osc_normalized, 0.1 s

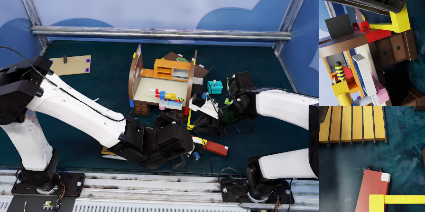R 180 -139 73, 10 74 -66, 99 -15 -1, 10. L 152 -53 130, 88 -29 -37, -27 32 -91, 51. Camera -296 -34 686, 67 3 -74, 4 -100 0

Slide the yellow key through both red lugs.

[-0.016, 0.000, -0.006, 0.000, 0.000, 0.000, 1.00, 0.000, 0.000, 0.000, 0.000, 0.000, 0.000, -0.05]
